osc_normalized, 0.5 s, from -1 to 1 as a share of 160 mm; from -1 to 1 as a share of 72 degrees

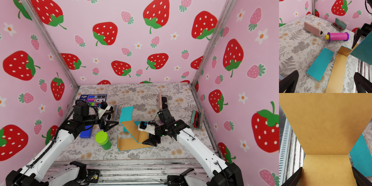R 196 -62 188, -3 74 -67, 100 -3 -7, 80. L 275 128 250, 40 -82 -41, -85 -50 18, 96. Camera -77 -64 900, 64 6 -76, 7 -100 -2

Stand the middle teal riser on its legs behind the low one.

[-0.061, 0.089, -0.004, 0.266, 0.032, -0.037, 0.21, -0.284, -0.293, 0.188, -0.210, -0.072, -0.228, -1.00]
